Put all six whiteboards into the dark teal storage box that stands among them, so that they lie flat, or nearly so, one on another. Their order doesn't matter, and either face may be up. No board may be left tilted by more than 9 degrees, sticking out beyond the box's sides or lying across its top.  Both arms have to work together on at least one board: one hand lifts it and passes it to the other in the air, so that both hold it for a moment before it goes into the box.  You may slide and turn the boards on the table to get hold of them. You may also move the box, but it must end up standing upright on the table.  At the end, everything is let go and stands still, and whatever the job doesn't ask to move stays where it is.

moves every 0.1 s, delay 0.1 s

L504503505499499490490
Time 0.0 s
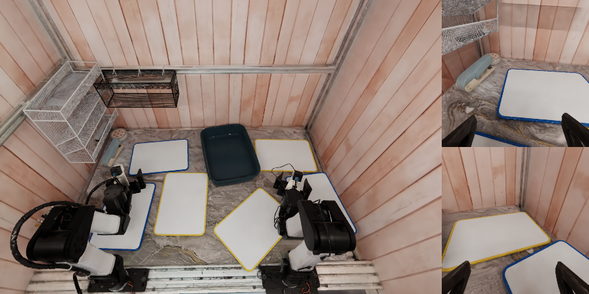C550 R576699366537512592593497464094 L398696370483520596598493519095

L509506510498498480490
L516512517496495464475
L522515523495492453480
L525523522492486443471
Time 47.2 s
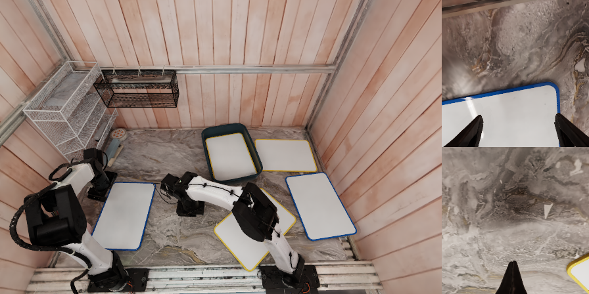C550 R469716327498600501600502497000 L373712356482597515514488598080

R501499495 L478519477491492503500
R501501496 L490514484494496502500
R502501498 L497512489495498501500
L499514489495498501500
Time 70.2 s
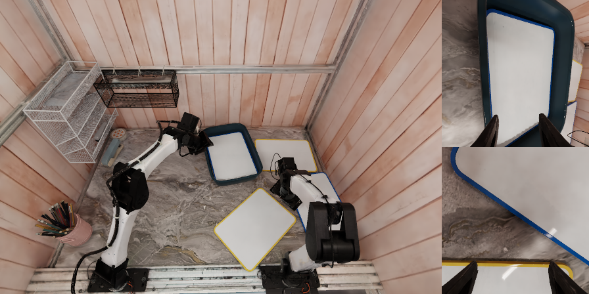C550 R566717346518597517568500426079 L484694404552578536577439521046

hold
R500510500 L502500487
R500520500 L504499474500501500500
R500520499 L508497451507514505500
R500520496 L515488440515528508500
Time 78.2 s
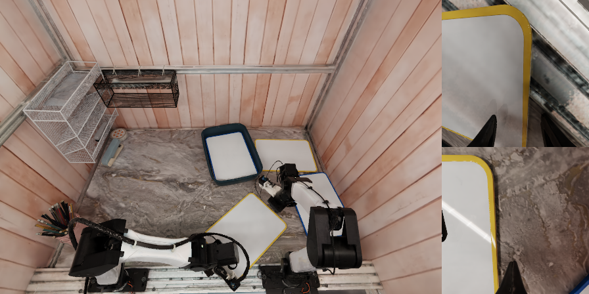C550 R556721342486597518575499566000 L496722292521595523430531436050

R495517497499499503500 L495506501
R495515497499499503500 L495506501
R495514497498499503500 L495506501
R495512496498499503500 L495506501
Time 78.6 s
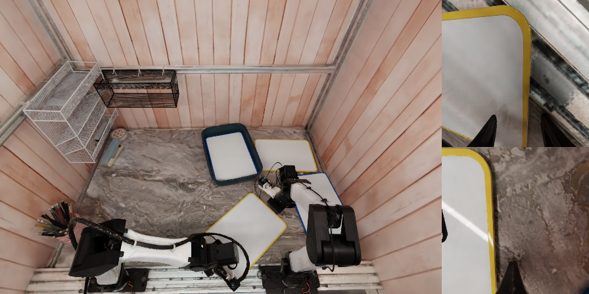C550 R556724343486597518574498567000 L496722292521595523430532436050

R495511496498499503500 L495506501
R495510496498500503500 L495506501
R495510495498500503500 L495506501
R495510495498500503500 L495506501
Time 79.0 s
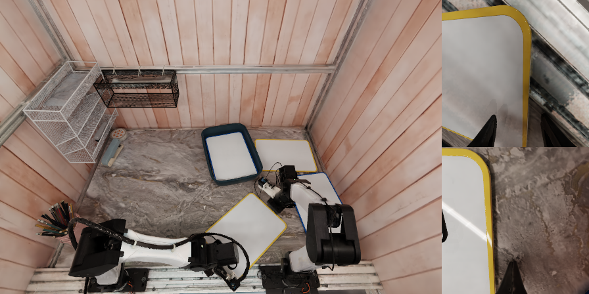C550 R556724343485597519574498567000 L496722292521595523430532436050

R496508495498500502500 L495506501
R496507496 L495506501
R496507496 L495506501
R497507496 L495506501
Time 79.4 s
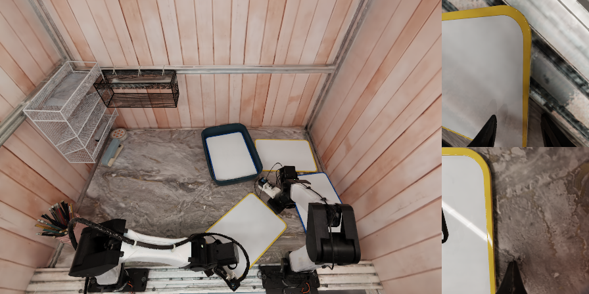C550 R555725343484597518574499567000 L496722292521595523430531436050

R497507496 L495506501
R497507496 L495506501
R497507496 L495506501
R497507496 L495506501
R497507496 L495506501
R497507496 L495506501
R497507496 L495506501
R497503499 L497502502
R497498502 L498499503499498501500
R494498500 L500499505
R492499498 L503499507
R490499495 L505499508
R488500492 L507500508
R491502492 L506500507
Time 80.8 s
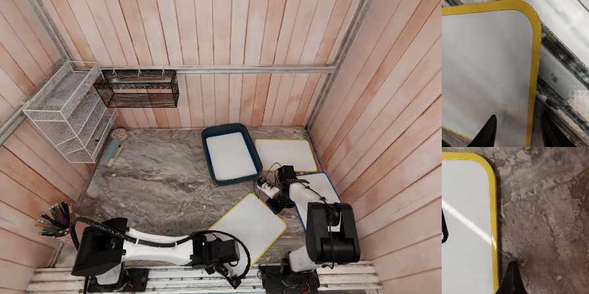C550 R554725343484597518574500567000 L497722293521595523431531435050

R492503492 L505500506
R494504492 L505502506
R494504491 L505504506
R494504490 L506504506
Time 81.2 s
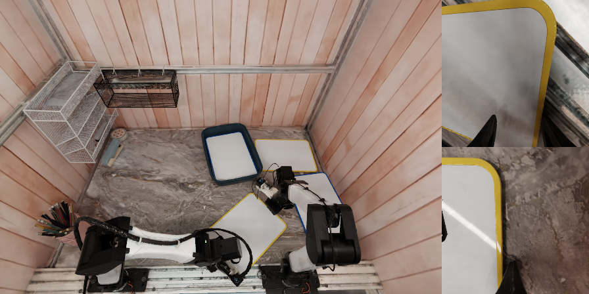C550 R553725343484597519574499567000 L498722295521595523431531434050

R493504490 L506504507
R494504490497500501500 L506504506
R495504490497500501500 L504504506
R495504490497501501500 L503504505
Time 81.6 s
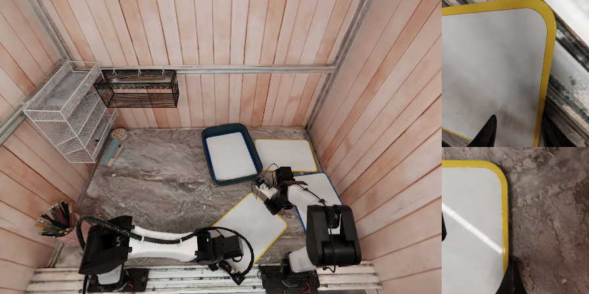C550 R552725343484597520574499567000 L499722295520595522431530435050

R495504490496501501500 L503504505
R495504490496500501500 L503504505
R496504490496500500500 L503504505
R496504490496500500500 L503503504
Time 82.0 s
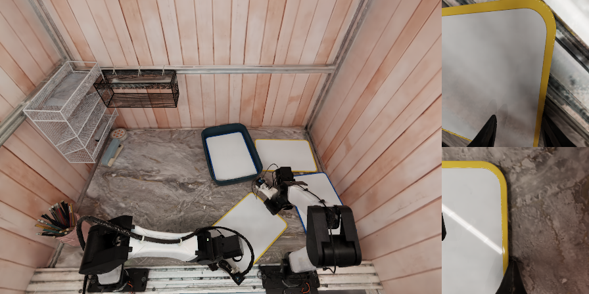C550 R552725343484597521575498566000 L499722295520596522430530435050

R496504490496500501500 L503503504
R496504490496499501500 L503503504
R496504490496499501500 L504504504
R496504490496499501500 L503504504
R496504490496499501500 L503503504
R496504490496499501500 L503504504
R496504490496499501500 L503504504
R496504490496499501500 L503504504
R499504493496499501500 L503502505
R502504495496499501500 L503500506501500501500
R502504496496499501500 L512494511503499497500
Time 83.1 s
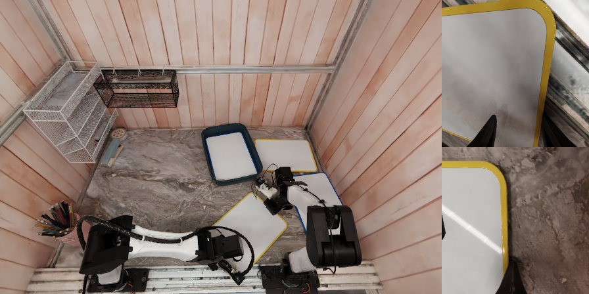C550 R552725343485597521575498566000 L499722295520596521430529435050

R503504497496499501500 L520488516506499494500
R504504498496499501500 L522483518511498487500
R505504500496499501500 L525478520516498481500
R506504500497499500500 L525474520520497475500
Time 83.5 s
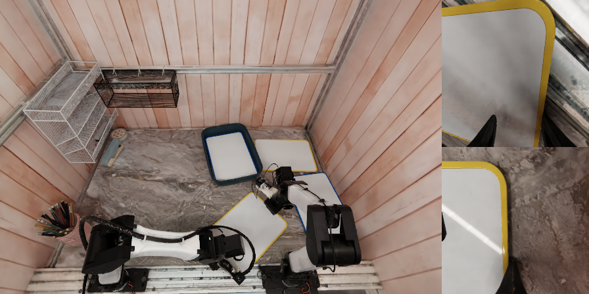C550 R552725343484597520575499566000 L500722296520596522430529435051

R507504500497499500500 L525471520523497472500
R508504501497499500500 L525469519525496470500
R509503502496499499500 L526466520525496469500
R509503502496499499500 L527462518524495467500
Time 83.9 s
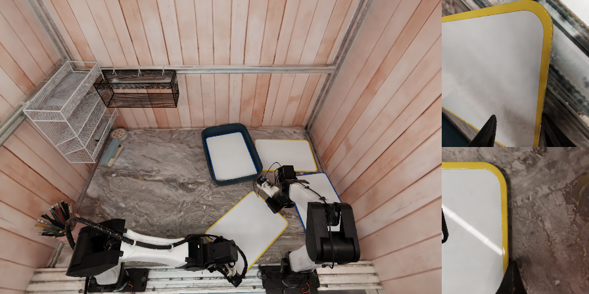C550 R554725345482596520575500566000 L501721297534587535435549441051

R508503501497499499500 L526459516523495466500
R507503498497499499500 L522463515523495468495
R504503496497498499500 L518466515522496470495
R502503494496498499500 L516462515521496473487
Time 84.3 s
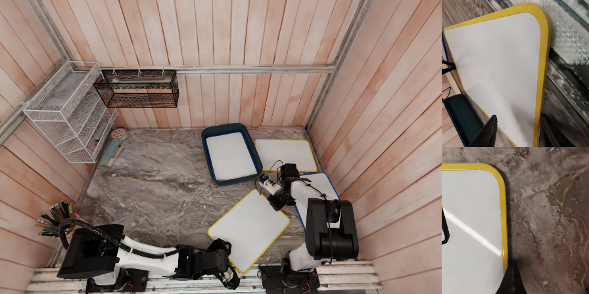C550 R556725347483596522576498565000 L502720299550572549446570452048

R500503492495498500500 L515458514520496476489
R499503490494499500500 L517449513518497477477
R498504489494499501500 L520439511516497476482
R497504488494499501500 L522432512515497474472
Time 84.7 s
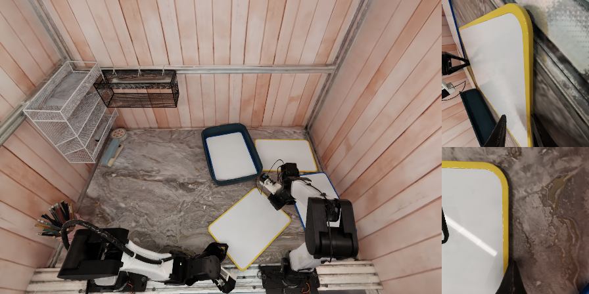C550 R557725348485596523575496566000 L501720300556562555450578463029

R495503487494499502500 L524425514514496471481
R495498487493499504500 L525424515512495471494
R499491492495499503500 L520434513508496476500
R500500500500500500500 L500500500500500500500
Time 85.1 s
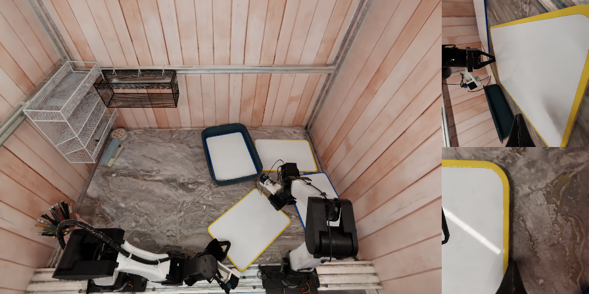C550 R557725347484597520575499566000 L505709302564546562463589473000

R500500500500500500500 L500500500500500500500
R503500509504501498500
R503499509504501498500 L501495499
R504499509504501498500 L501493499
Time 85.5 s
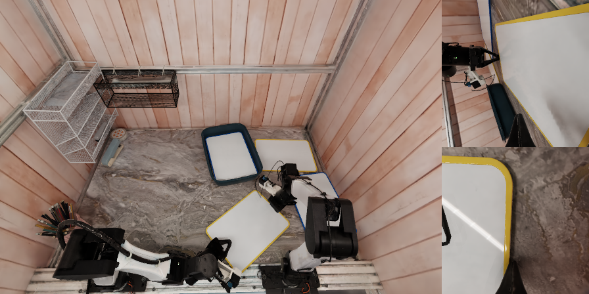C550 R556725344482597515574503567000 L506709303564545562462589474000

R504502511506501497500 L503486499498498494518
R505504513507501496500 L506478499497497490518
R505504513507501496500 L507470501500497487496
R505504513507501496500 L509461502503498485483
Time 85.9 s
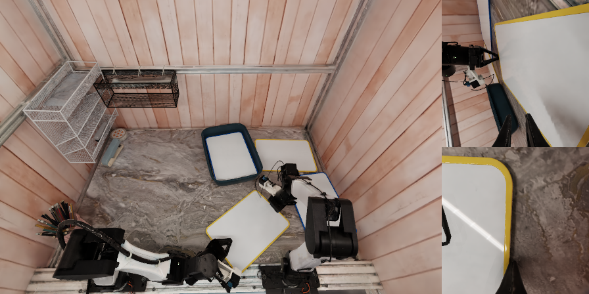C550 R556725344482597515574503567000 L506709303564546562463589473012

R508498514506501496500 L509457503504498485494
R510492515506501496500 L509457504503498487500
R510481516507501496500 L504455500502498489500
R510471517507501496500 L501453497502498491500
